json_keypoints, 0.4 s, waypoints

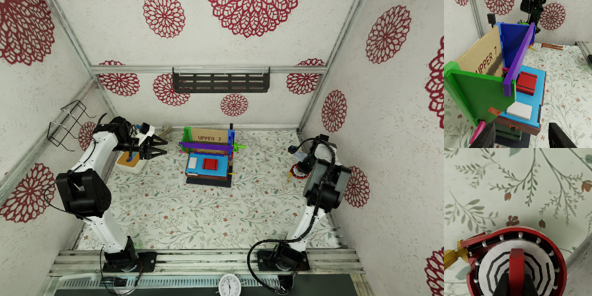R 402 -475 66, 25 3 -97, 62 -77 14, 11. L 373 179 282, 11 -95 -29, -99 -12 0, 47. Camera -130 -64 879, 64 0 -77, -1 -100 0
{"right": {"points": [372.2, -478.5, 182.6, 392.9, -463.0, 64.4, 412.0, -486.5, 68.6]}, "left": {"points": [359.9, 292.7, 316.7, 340.0, 174.8, 281.8, 406.7, 182.6, 282.0]}}

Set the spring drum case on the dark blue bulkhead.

{"right": {"points": [373.7, -478.9, 202.1, 401.8, -470.0, 85.3, 414.2, -485.3, 88.9]}, "left": {"points": [359.9, 292.7, 316.6, 340.2, 174.7, 281.9, 406.6, 182.5, 282.1]}}
